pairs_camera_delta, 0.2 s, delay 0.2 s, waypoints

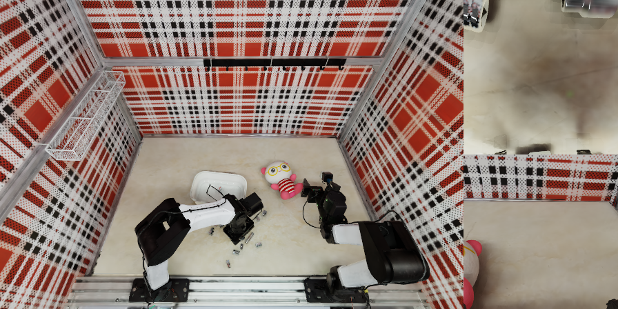R 360 115 906, 7 -61 79, 100 2 -7, 87. L 37 321 856, 13 64 76, 74 -57 36, 41. Camera 886, 0 -64 -77

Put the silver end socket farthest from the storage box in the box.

R: position x=+0 y=+0 z=+0 | L: position x=+0 y=+9 z=+0 rotation rx=-1.7 ry=+1.8 rz=+0.1 grip=+1
